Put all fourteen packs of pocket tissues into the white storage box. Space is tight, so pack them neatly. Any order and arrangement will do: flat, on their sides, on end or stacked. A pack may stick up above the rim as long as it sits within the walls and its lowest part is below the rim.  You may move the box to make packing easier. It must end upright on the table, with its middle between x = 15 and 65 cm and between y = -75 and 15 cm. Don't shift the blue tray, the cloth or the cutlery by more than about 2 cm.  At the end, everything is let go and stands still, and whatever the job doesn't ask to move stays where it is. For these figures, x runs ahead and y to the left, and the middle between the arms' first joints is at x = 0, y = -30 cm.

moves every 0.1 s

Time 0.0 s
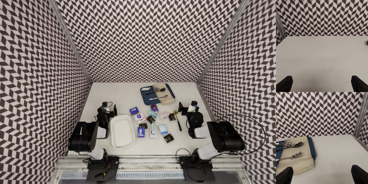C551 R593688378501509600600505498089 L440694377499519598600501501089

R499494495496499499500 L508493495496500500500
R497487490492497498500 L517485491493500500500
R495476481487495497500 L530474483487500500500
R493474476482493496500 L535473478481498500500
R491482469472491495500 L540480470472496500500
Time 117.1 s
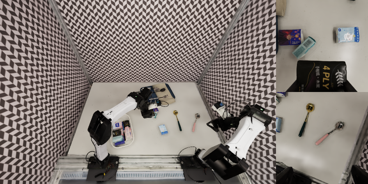C551 R615667328479588543592503538089 L516687352544590507521497402052

L427486482504502493490
L425489480503502494490
L424492477502503495490
L429500475501504496490
L436508473500505496490
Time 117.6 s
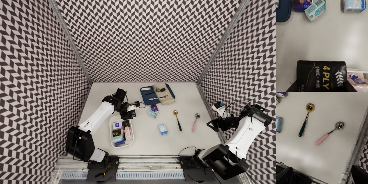C551 R615667328479588543592503538089 L483686348545588513527501404052

L459520474499506496490
L478527478499507496490
L496519483500507496490
L504507491502506495490
L506497496503504495490
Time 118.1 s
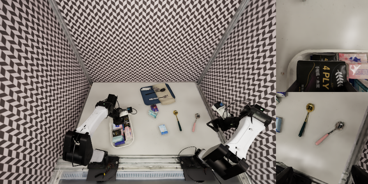C551 R615667328479588543592503538089 L473694343545589509523499403052

L505495496502502495490
L504496494500501495490
L504496494500501496490
L503497494500501496490
L502498495
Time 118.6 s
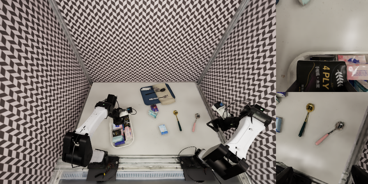C551 R615667328479588543592503538089 L474693343548587510522499402052

L502499497
hold
hold
hold
hold
L499506501500499502490
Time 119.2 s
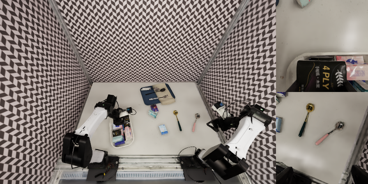C551 R615667328479588543592503538089 L475693342550586510521499402052

L498510502499499503490
L498519502499499503490
L497526503500499503490
L497532502499499503490
L497531504500499503490
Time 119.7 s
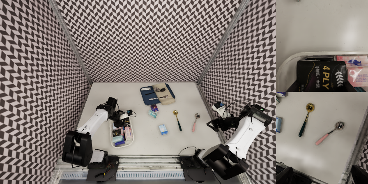C551 R615667328479588543592503538089 L475699341549586508521497402052

L498526507501499503490
L498522508502499503490
L498518507502499503490
L497516506501499503490
L496512505501499503490
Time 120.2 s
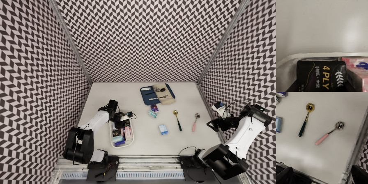C551 R615667328479588543592503538089 L475706342550586509521499402052

L496510504500499503490
L497508503500499503490
L497507502499499503490
L497507501499499503490
L496507501498499503490
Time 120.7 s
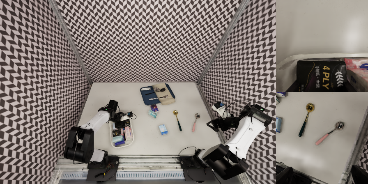C551 R615667328479588543592503538089 L475707342549586510521499402052

L497506501499499503516
L498504501499499502516
L499501501500499501512
hold
hold
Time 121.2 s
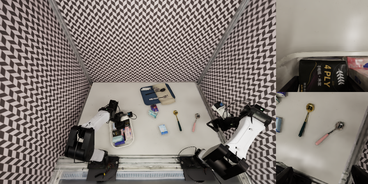C551 R615667328479588543592503538089 L474708343547587510522499402068

hold
L500473499
L500446499
L514434500500492501500
L526436496500484502500
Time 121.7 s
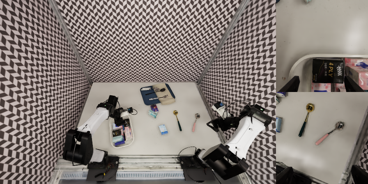C551 R615667328479588543592503538089 L475697345547587513524502403068

L550462486495467505500
L563481485492452507500
L573490492492439508505
L574490505495429508505
L578491511496422506505
